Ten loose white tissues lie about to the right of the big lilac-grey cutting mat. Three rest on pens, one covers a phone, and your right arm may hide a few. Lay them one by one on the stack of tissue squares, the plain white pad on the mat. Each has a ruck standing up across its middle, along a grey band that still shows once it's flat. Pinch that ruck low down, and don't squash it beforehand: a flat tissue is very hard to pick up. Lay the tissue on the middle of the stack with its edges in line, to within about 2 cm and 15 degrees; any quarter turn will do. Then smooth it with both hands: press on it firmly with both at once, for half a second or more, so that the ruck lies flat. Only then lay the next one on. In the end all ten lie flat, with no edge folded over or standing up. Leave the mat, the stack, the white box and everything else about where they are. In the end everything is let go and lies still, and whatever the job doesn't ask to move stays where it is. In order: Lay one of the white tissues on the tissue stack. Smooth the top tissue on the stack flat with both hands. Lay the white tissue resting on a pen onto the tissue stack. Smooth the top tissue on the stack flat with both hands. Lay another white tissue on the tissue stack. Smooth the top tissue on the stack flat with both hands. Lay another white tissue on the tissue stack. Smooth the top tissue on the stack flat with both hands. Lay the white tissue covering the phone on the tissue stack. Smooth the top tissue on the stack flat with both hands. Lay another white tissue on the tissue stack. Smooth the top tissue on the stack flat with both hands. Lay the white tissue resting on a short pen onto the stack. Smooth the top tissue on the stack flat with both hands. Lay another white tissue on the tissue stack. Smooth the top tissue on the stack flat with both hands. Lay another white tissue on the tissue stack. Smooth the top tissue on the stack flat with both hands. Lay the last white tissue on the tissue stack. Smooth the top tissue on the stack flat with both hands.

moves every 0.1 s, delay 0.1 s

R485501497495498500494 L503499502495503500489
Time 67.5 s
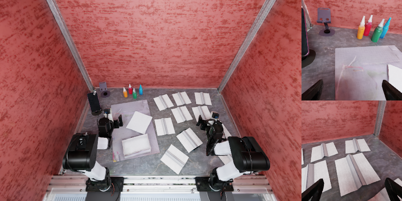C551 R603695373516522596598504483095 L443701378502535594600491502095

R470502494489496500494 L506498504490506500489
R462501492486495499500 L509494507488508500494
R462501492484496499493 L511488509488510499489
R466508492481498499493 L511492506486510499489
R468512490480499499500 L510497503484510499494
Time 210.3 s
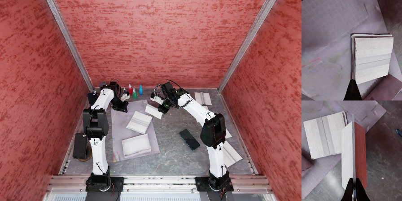C551 R519688380463590521554503584003 L464701386539592503586465464000

R466478484504491506498
R465480486504491506498
R462482486504490505498
R467486488503492505498
R471497493501494504498
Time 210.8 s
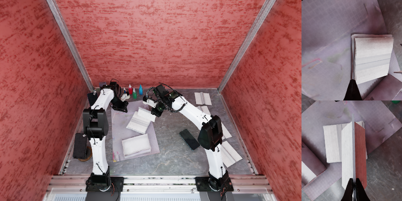C551 R507685373458589518543502590003 L464701386539592503586465464000

R478504499500497503498
R479505504501498503498
R480501505502498504498
R480496505503499505498
R481492505503499505498
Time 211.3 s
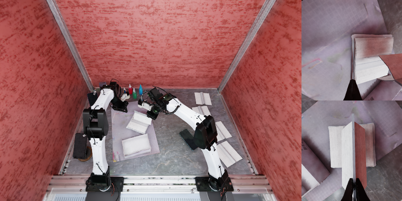C551 R501691370459590515539503592003 L464701386539592503586465464000

R482492506503499505498
R483493506503500505498
R484495505502500504498
R484494504502500504498
R486493504502500504498
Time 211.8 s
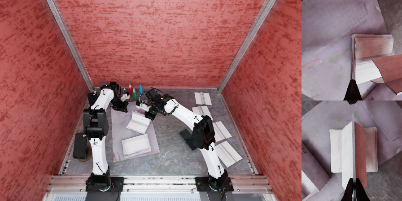C551 R498693371458589515538503593003 L464701386539592503586465464000

R489491504502501504498
R491489505502501504498
R491488505502501504498
R491489505502501504498
R492489504502501504498
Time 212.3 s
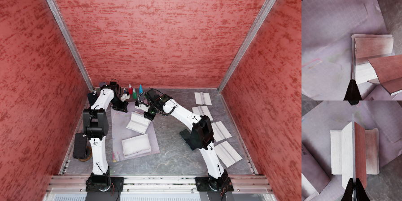C551 R497693371458589515537502593003 L464701386539592503586465464000

R493491503501501503498
R494494501
R496496501
hold
R500502499
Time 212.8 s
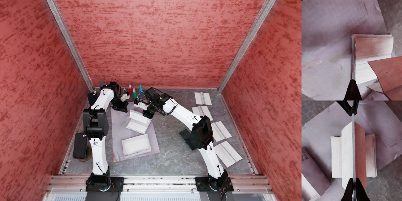C551 R495690372455588517538502592003 L464701386539592503586465464000

R500502499
R501501499
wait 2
R501514499
R501527500
R502526499
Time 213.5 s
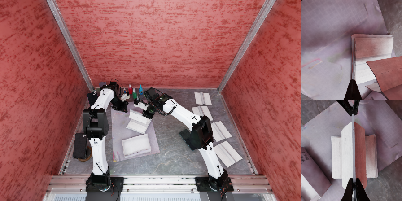C551 R494692372455588516538503592003 L464701386539592503586465464000

R500524500
R497518503503500503498
R498521503503500502498
R499514502
R497508503503500502498
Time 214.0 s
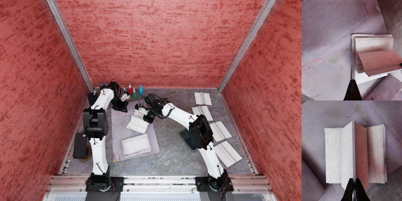C551 R495704371456589515538504592003 L464701386539592503586465464000

R498508503502500502498
R500512500
R501513499
R501513499
R501513500
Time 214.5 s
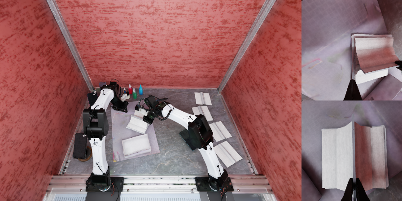C551 R495707372455588516538503592003 L464701386539592503586465464000

R501514499
R501514499
R502513498
R501510498
R502508498
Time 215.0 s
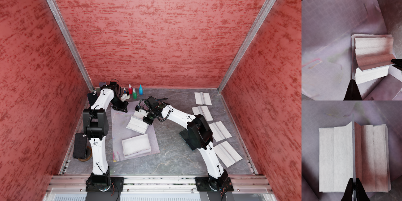C551 R494709372454587517538502592003 L464701386539592503586465464000

R502507498
R502507498
R502507498
R502506498
R501505499
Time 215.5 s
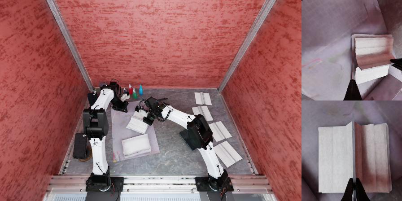C551 R495710372454587517538502592003 L464701386539592503586465464000

R501503499
hold
hold
hold
hold
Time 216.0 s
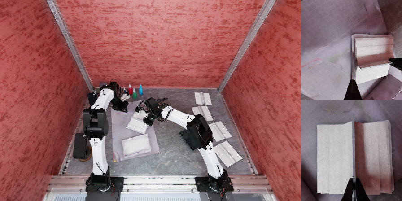C551 R495711372455588516538503592003 L464701386539592503586465464000

hold
R500499500501500500514
R500499500501500500512
R500499500501500500509
R499497501
R500497501
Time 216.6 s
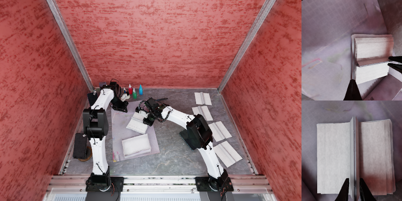C551 R495712371455588516538503592014 L464701386539592503586465464000

R500497501
R500497501 L510505496
R500497501 L519510493
R500497501 L517508494
R500497501502500499500 L521501498504500500500
